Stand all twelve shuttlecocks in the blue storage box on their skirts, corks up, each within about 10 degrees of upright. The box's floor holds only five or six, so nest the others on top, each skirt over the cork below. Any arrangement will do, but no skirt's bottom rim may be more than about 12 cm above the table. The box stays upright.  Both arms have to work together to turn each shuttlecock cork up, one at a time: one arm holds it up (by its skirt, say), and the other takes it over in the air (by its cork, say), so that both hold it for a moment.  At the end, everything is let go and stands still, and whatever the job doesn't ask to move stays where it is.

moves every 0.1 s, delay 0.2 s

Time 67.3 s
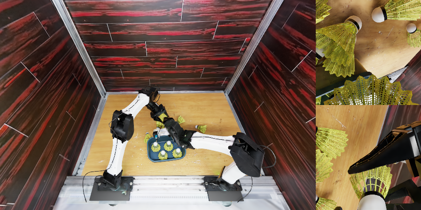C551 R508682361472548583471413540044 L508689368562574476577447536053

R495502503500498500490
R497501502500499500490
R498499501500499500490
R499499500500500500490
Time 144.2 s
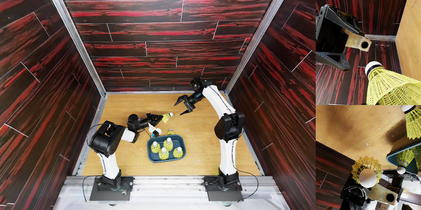C551 R526668371428568486548535420063 L503676364593496536506600497004

R465520500501501511500
R469520493500499506495
R476516489500498502495
R486504495502498501490
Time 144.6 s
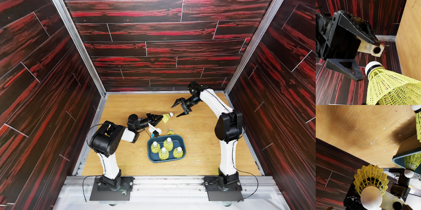C551 R519677370423562484544534417062 L503676364593496536506600497004

R493499498503499501490
R496497499503500501490
R497497498502500500490
R497497497502499500490
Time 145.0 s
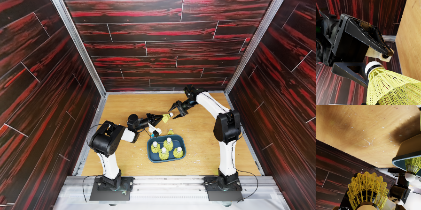C551 R516679370423562484545534417048 L503676364593496536506600497004

R497497497502499500490
R497498497502499500490
R498499497501499500490
R499500499500500500490
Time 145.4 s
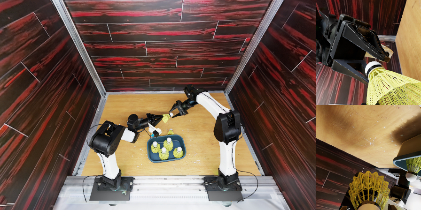C551 R516678369423562485545536418032 L503676364593496536506600497004

R500502500500500500490
R501502501500500500490
R501502501500500500490
R501502501500500499495
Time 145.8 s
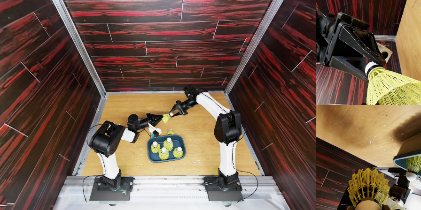C551 R516677369423562485545536418025 L503676364593496536506600497004

R501502501500500500495
R501502501500500500495
R500501501500500500505
R501501500 L499498498500501500523
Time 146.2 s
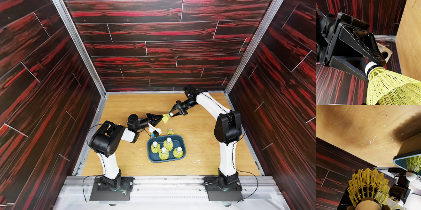C551 R516677369423562485545536418025 L503676364593496536506600497004

R500501500 L498497495501502500523
R510500500502498498500 L492502493496503500513
R519498499504496496500 L487509490491503500500
R527495493511490493500 L480520491477499500540
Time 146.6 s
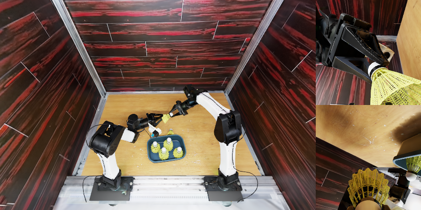C551 R516678369423562485545537419025 L503674364593495535507600498026

R530491489518485491500 L476527492464495499540
R528485478528477489500 L485527492451492498521
R523478468536472487500 L495527493442490497500
R521475458539467486500 L502528492437488497500
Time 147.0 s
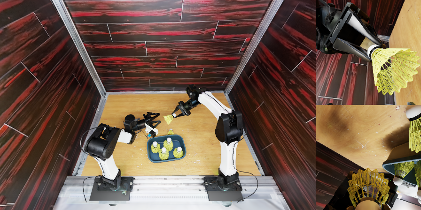C551 R523678367429568485557544430025 L497676361592502538509596475065

R518478452538464485500 L504531491435487498500
R516484455536462484500 L506529491436485499500
R516489459534462483500 L504525491438484500500
R515493465534462484500 L503524490440482502500
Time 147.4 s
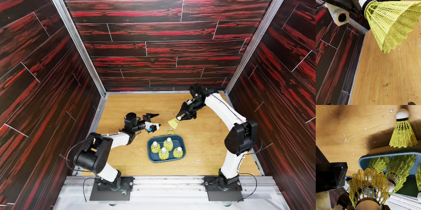C551 R527667352441580493579556474025 L499678360588521542517569430065

R513496469535462485500 L502524489442480503500
R513501470533462485500 L502525487443479505500
R512505472533463485500 L501525486444477506500
R512507473532462485500 L500525487446475508500
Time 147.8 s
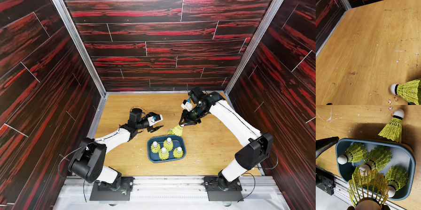C551 R530665339454589500586545524025 L502679358581543539531526408065

R512507473531461485500 L500527487447473510500
R510505474530460485500 L500535486448470513500
R509505474529460486500 L499542484448468516500
R507506473523466489500 L497544483450466519500
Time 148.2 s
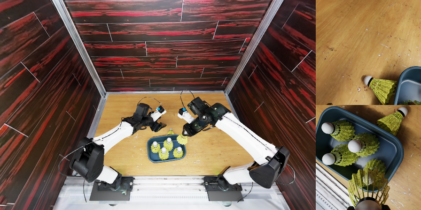C551 R533667326464593509572522566025 L505679357570563533552486416065

R506506473516473492500 L496542484453465521500
R503503485510484495500 L494540484458464524500
R501501496506492497500 L494539483461463526500
R501501504504498498500 L494537483466464529500
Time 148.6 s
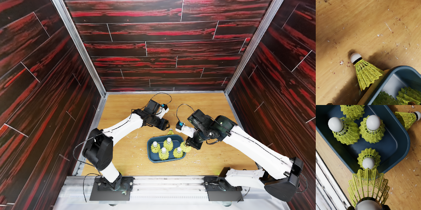C551 R535668315467593514547504588025 L508687355550584519578466447065

R500501504 L494535484469465530500
R500501503 L502531490477474524500
R499501503 L510527496484482518500
R499501503 L504521496489489513500
